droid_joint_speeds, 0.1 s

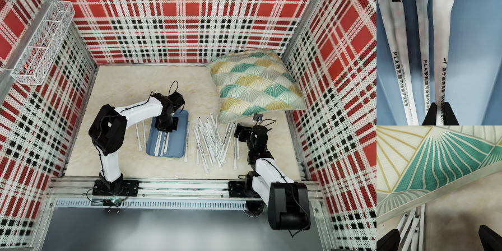R joints 1 52 5 19 3 7, 285 -310 74, 88 -4 -48, -10 -99 -9, 87. L joints -40 109 78 -57 0 -34, 271 77 48, 1 -2 -100, -11 -99 1, 7. Camera -186 -32 944, 48 1 -88, 1 -100 -1

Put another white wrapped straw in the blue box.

[0.00, 0.00, 0.00, 0.00, 0.00, 0.00, 0.00, -0.01, 0.07, -0.01, 0.05, -0.01, 0.00, 0.95]
